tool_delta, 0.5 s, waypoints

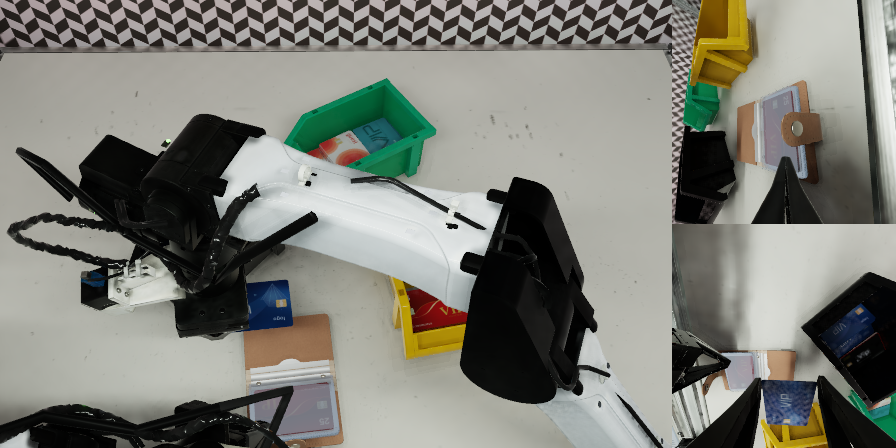R -131 600 324, -11 99 10, -18 -12 98, 53. L -86 691 224, 52 64 57, 2 66 -75, 0. Camera 715, 0 81 58, 100 0 0

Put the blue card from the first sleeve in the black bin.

R516550477484524551495 L504501501498501501500
